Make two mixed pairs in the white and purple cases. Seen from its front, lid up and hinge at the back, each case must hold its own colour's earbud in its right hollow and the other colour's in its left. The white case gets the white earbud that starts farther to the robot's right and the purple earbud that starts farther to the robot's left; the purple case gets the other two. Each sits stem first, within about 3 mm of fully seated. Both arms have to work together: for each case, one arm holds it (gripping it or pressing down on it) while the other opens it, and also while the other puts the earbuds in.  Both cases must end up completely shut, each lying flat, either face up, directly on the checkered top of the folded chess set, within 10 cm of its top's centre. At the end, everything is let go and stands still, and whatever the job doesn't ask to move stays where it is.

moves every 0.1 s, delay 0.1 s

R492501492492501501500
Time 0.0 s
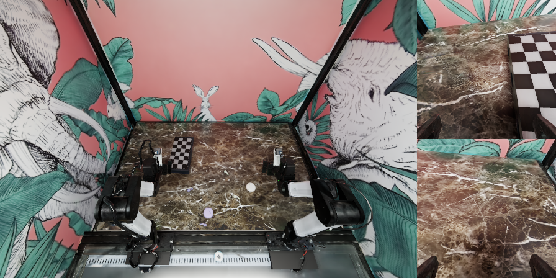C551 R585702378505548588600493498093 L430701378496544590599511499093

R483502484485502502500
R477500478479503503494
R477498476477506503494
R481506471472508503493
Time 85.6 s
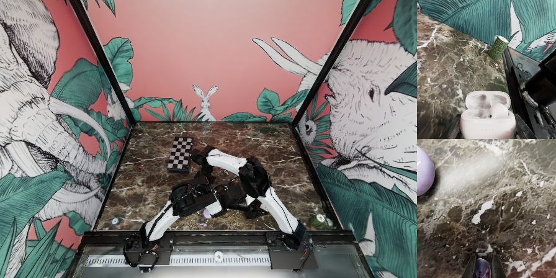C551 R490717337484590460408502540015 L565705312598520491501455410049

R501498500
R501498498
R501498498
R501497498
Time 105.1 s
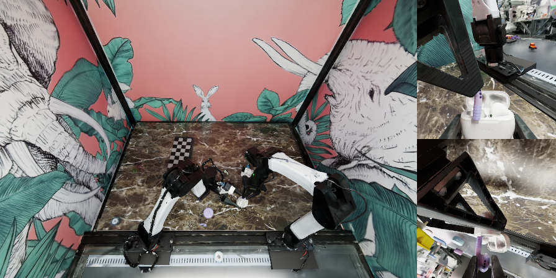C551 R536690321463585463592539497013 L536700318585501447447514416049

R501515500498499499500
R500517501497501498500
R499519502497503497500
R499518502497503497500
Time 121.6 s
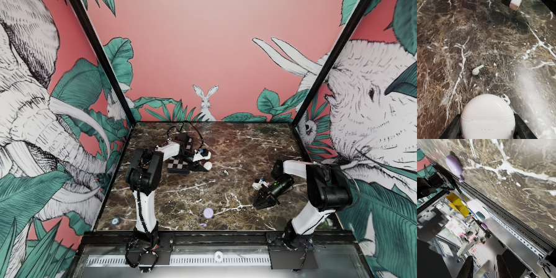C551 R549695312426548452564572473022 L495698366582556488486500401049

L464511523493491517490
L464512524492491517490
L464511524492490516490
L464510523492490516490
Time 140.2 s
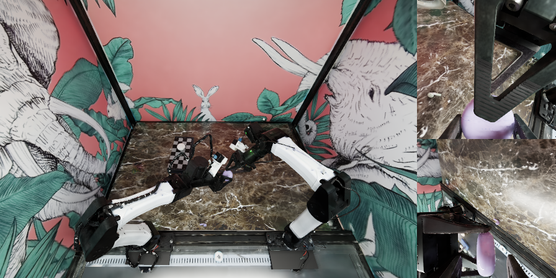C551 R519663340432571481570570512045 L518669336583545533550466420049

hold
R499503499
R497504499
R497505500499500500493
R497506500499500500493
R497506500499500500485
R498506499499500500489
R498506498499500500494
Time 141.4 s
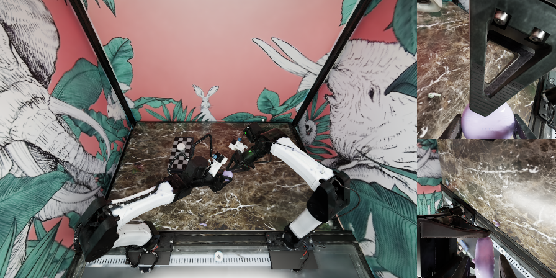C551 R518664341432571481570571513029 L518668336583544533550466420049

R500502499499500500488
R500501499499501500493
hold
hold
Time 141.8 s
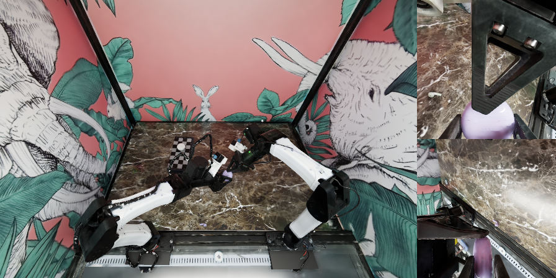C551 R518664340432571480570570512019 L518669336583545533550466420049

hold
R501499500495503507500 L501500500504497493490
R502499500491506514500 L501500500508495486490
R502498500488507520500 L502500500513493479490
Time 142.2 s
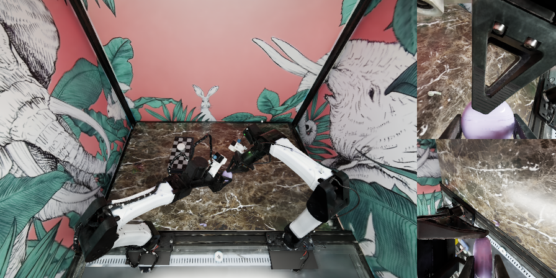C551 R518666340430569479568572509019 L517670336583544534550465421049

R503493501488509523500 L503494502516490475490
R503488503489510525500 L503489504517489473490
R503487504490510525500 L503488506518488473490
R501486505490510526500 L502486507518488472490
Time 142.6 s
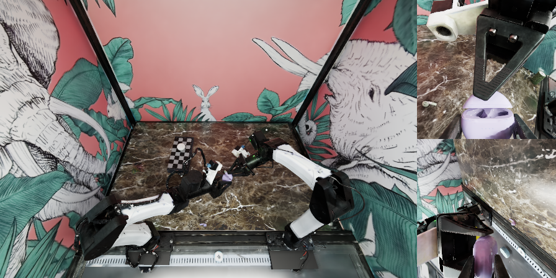C551 R519669340417550478553584491019 L518673334587523543549465420049

R499484504490509527500 L500484506518487471490
R497480502494505522500 L497480504515490477490
R495475501498501517500 L495475503512493482490
R493472499501497513500 L494473501509495488490
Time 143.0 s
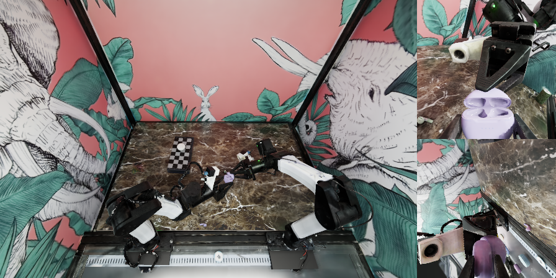C551 R521671342407534485536590475019 L520675336585502553550465421049

R495479496502497509500 L496480499506498491490
R497486494501497506500 L498488497504499494490
R498490494501497505500 L499491496504500495490
R498493494501497503500 L499494496503500497490
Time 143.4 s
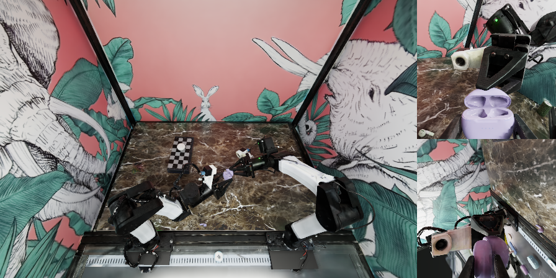C551 R520667343405527486530592475019 L519671337583494556551466421049

R498497495 L500497497
R499499496
R499500497
R499501498
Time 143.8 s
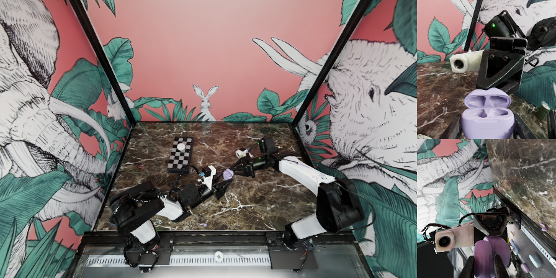C551 R520665342404524484528593476019 L519669336582490556550466420049

R499501498
R499501499
hold
hold
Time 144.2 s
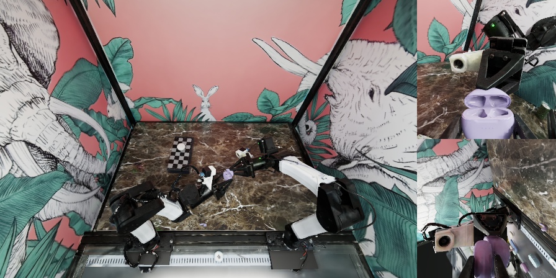C551 R520665342404524484528593477019 L519669336583490556550467420049

R499501499499500499516
R499501499499500499516
R501501502500501499509 L500502501
R504501507 L500503501
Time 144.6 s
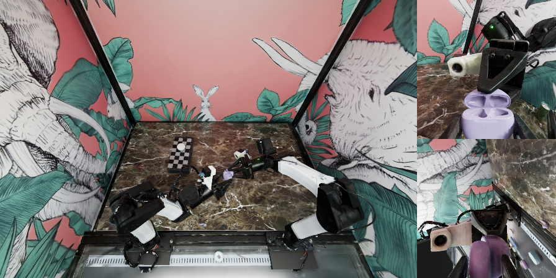C551 R519665340405524481528593476034 L519669336582489555550467420049

R504500507 L500503501
R503500506 L500503501
R516499513 L500503501
R528497518 L500503500
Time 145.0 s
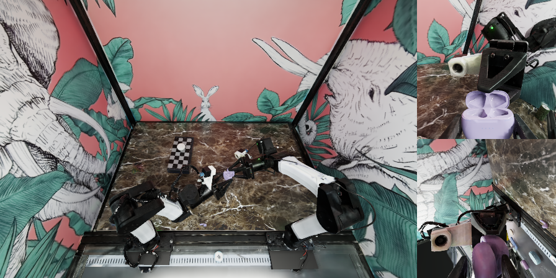C551 R520665340405524482528593476034 L519668336582489555550467420049

R524496516 L500504500
R523500509500497498500 L500503500
R523503502499495496500 L500502500
R514510505502493490500
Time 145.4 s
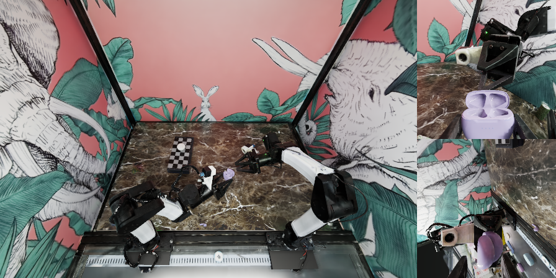C551 R527664347405527486529593478034 L519669336583490556550467420049

R507520506505492484500
R498528502507490479500
R494533505508490476500
R493536509508491474500
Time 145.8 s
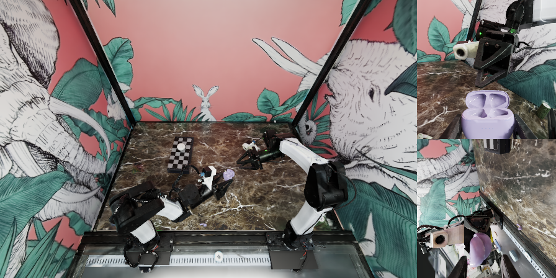C551 R530668351410539482541590488034 L519670336583491556550467420049

R494538512508492473500
R495538515509492473500
R496538517509493473500
R497538518510493473500
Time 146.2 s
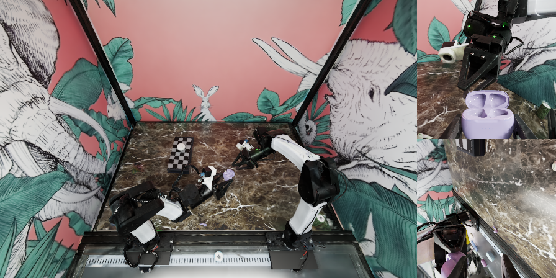C551 R526676353423560478561579502034 L519670336583491556550467420049

R497538518510493472500
R497537518510494472500
R498537519510494472500
R499537519511495472500
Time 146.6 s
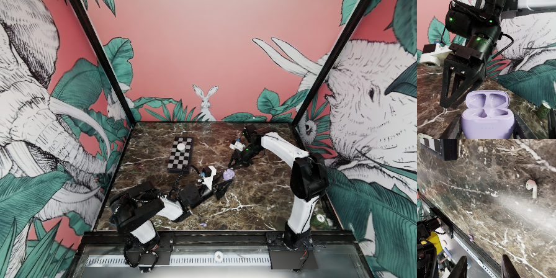C551 R523685357441578479577562516034 L519670336583491556550467420049

R499536520511495472500
R499536520511495472500
R499535521511495473500
R503526516508498479500
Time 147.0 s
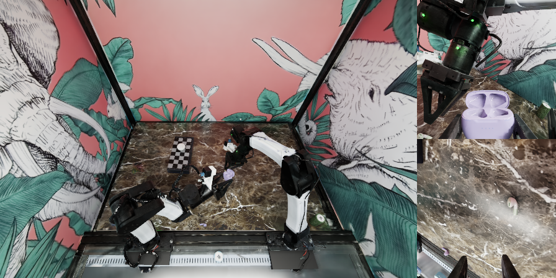C551 R520695361463592485587540530034 L519670336583491556550467420049

R504524514508498480500
R504522514508498481500
R501522515508498482500
R501519510505499485500
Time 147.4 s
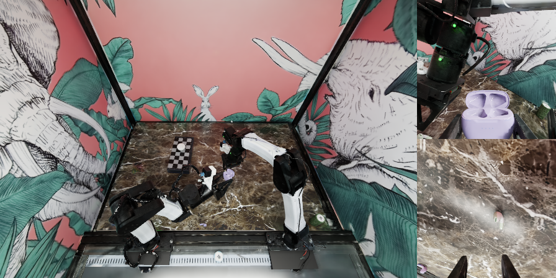C551 R520700364477597491590525536034 L519669336583491556550467420049

R502517509504500487500
R503513509504500488500
R502513508504500488500
R502515506504500488500
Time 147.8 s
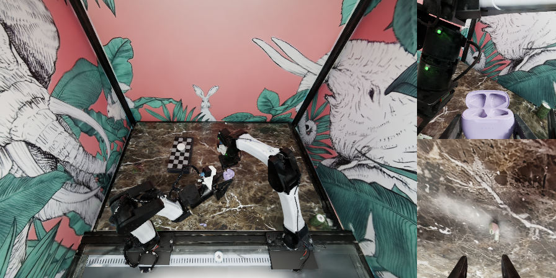C551 R519704366487599495590514541034 L519669336583491556550467420049

R502516505503500487500
R502515506503500488500
R502513506503501489500
R504510503502501491500
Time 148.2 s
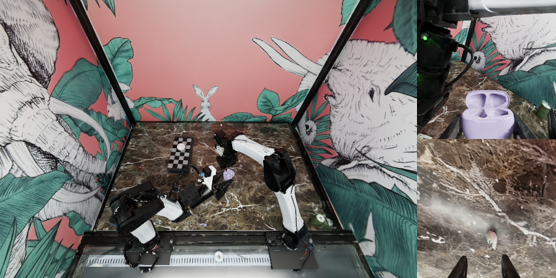C551 R518707368494600499590506544034 L519669336583491556550467420049

R505507501501502493500
R504506501500502494500
R504506501500502495500
R503506501500502495500
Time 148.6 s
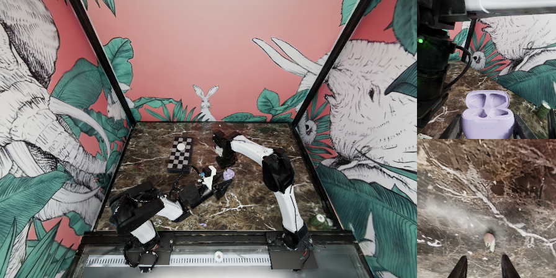C551 R518707368497600500590503544034 L519669336583491556550467420049

R503507500500502496500
R502505499500501497500
R501502499
hold
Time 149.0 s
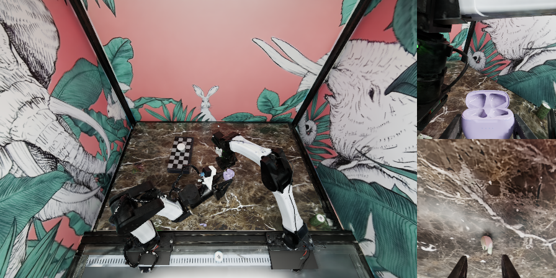C551 R518709368500600500590500543034 L519669336583491556550467420049

hold
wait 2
R500507500
R501513500
R501518500
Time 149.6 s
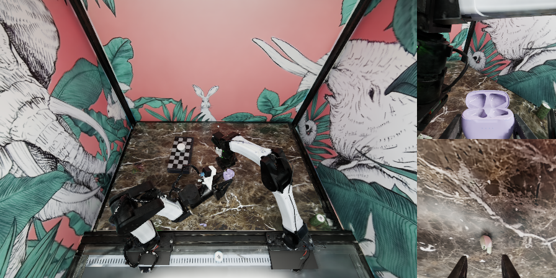C551 R519709368501600500591499542034 L519669336583491556550467420049

R502520500
R501519500
R501516501
R501514501
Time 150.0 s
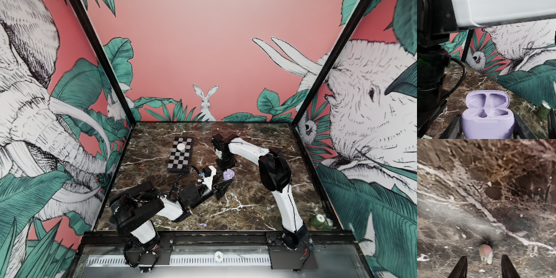C551 R519714368501600500591499542034 L519669336583491556550467420049

R501514501
R501514501
R501513500
R501510500
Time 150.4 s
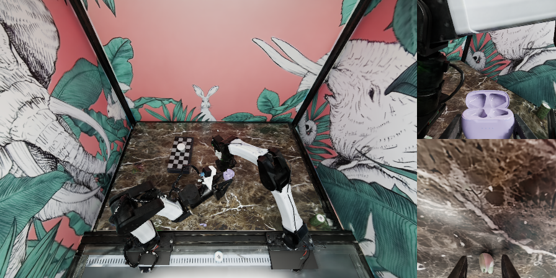C551 R519716368501600500591499542034 L519669336583491556550467420049

R502507500
R502506500
R502506499
R502506499
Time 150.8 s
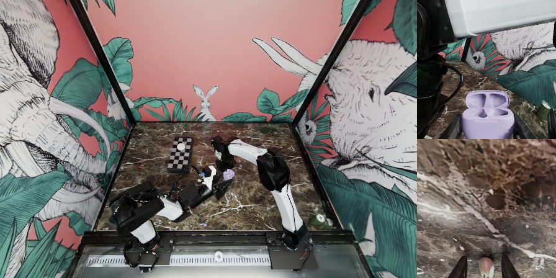C551 R518717368501600501591499542034 L519669336583491556550467420049

R502505499
R501503500
R500502499
R500502499
R501501499
R501499499
R500499499499499500476
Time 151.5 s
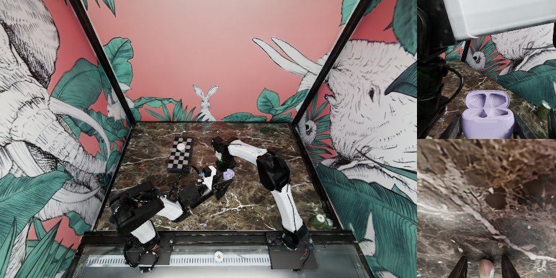C551 R519718368501600500591499542034 L519669336583491556550467420049

R500499499499499500476
R500499500499499500487
hold
hold
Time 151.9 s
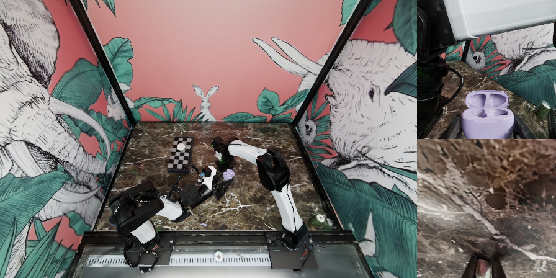C551 R519718368501600500591499542015 L519669336583491556550467420049

hold
R500489499499501500506
R500479499
R499479499500509501500
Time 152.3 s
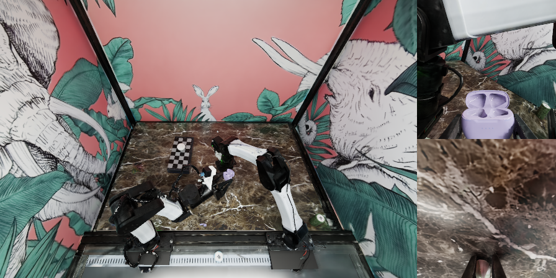C551 R519717368502600499590499543015 L519669336583491556550467420049

R499482500501516501500
R500487499501523501500
R500487500501527501500
R499487501502529502500
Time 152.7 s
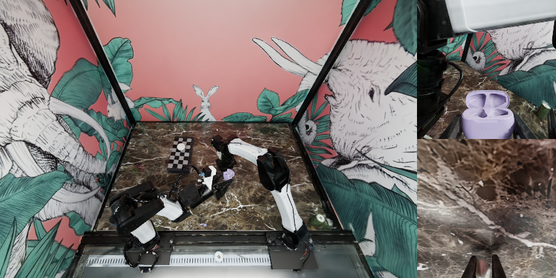C551 R519715368503600498594498534015 L519669336583491556550467420049

R499487501502530502500
R498487502503531502500
R498488502503531502500
R499488502503531502500
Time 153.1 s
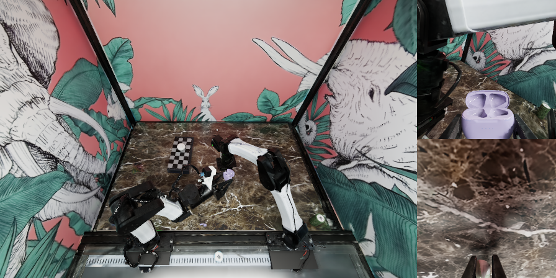C551 R519715368503600497600497505015 L519669336583491556550467420049

R499488502503531502500
R499488501503532502500
R499488501503532502500
R499488501503532502500
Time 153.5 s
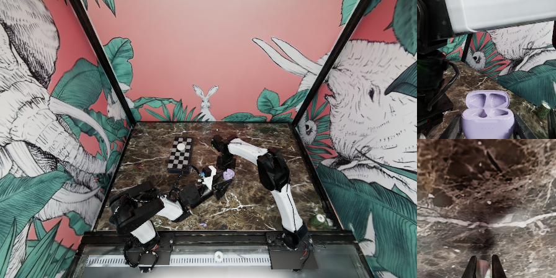C551 R520715368504600497598496481015 L519669336583491556550467420049

R500488501502531502500
R500491501502528502500
R500494501502524502500
R500497501503517502500
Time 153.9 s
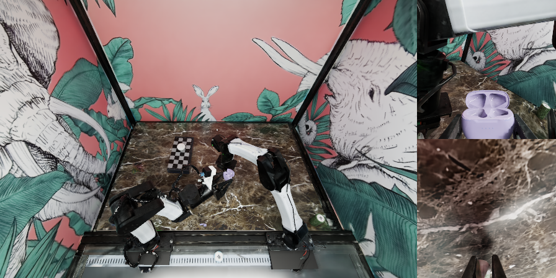C551 R520715368504600497588495453015 L519669336583491556550467420049

R500500501502511502500
R500501502502507502500
R499500503503505502500
R499503502502504502500
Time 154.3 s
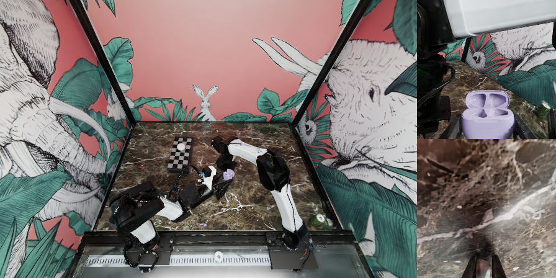C551 R520717368503600497584496445015 L519669336583491556550467420049

R500502501502504501500
R500499502502503501500
R500499502502503502500
R500499502502502502500
